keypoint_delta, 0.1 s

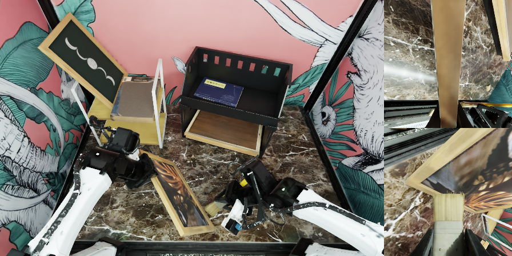R 106 742 282, -64 76 11, -68 -63 38, 37. L -127 681 351, 43 86 27, 74 -51 44, 14. Camera 880, 0 77 63, 100 0 0

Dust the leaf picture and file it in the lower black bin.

R516492507475476518527523491 L502468504489508493510493505
